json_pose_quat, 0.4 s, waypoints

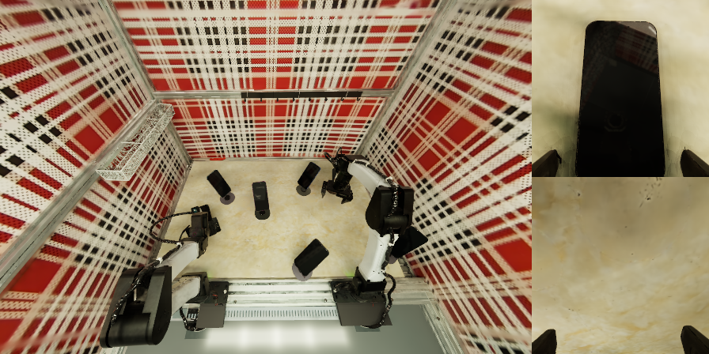R 380 -286 96, -9 3 -100, -38 -93 1, 93. L 267 356 28, 60 26 -76, 41 -91 1, 93. Camera -53 54 799, 63 0 -77, 0 -100 0
{"right": {"position": [0.380, -0.286, 0.096], "rotation": [0.007, -0.980, 0.193, 0.048], "gripper": 0.093}, "left": {"position": [0.267, 0.356, 0.028], "rotation": [0.069, -0.916, -0.198, -0.341], "gripper": 0.093}}

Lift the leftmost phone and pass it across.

{"right": {"rotation": [0.006, -0.980, 0.193, 0.049], "gripper": 0.094}, "left": {"position": [0.281, 0.361, 0.012], "rotation": [0.069, -0.915, -0.196, -0.345], "gripper": 0.094}}
